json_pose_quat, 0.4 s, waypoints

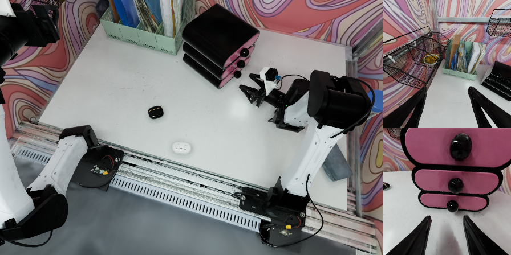R 406 -144 48, 42 90 -10, 91 -42 4, 55. L 198 362 387, 93 23 -27, 24 -97 0, 72. Camera -96 -66 696, 38 10 -92, 28 -96 0
{"right": {"position": [0.406, -0.144, 0.048], "rotation": [0.349, -0.616, -0.411, -0.574], "gripper": 0.055}, "left": {"position": [0.198, 0.362, 0.387], "rotation": [0.072, -0.792, -0.098, -0.598], "gripper": 0.072}}

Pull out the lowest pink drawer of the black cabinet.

{"right": {"position": [0.411, -0.153, 0.035], "rotation": [0.342, -0.649, -0.380, -0.564], "gripper": 0.054}, "left": {"rotation": [0.073, -0.792, -0.099, -0.598]}}
